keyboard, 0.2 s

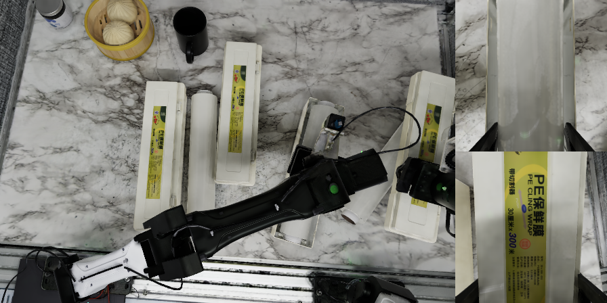R 380 626 82, 10 94 33, 96 0 -28, 83. L 193 711 136, 14 88 46, 96 0 -29, 62. Camera 780, 0 98 21, 100 0 0

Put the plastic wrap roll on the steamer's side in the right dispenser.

R> x13 L> x17
